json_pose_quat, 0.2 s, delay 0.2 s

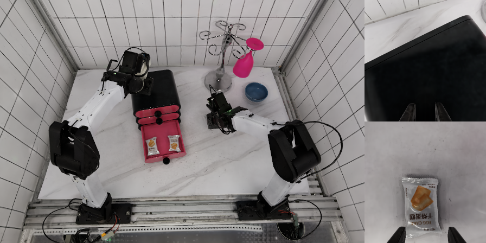R 377 -151 55, 49 3 -87, 11 -99 3, 45. L 469 150 200, 60 -19 -78, -31 -95 0, 22. Camera -109 22 884, 50 -2 -86, -3 -100 1
{"right": {"position": [0.377, -0.151, 0.055], "rotation": [0.000, 0.966, 0.059, 0.253], "gripper": 0.045}, "left": {"position": [0.469, 0.150, 0.200], "rotation": [0.051, 0.931, -0.147, 0.330], "gripper": 0.022}}

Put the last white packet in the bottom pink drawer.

{"right": {"position": [0.386, -0.145, 0.052], "rotation": [-0.022, 0.961, 0.085, 0.263], "gripper": 0.046}, "left": {"position": [0.464, 0.150, 0.178], "rotation": [0.048, 0.940, -0.152, 0.300]}}
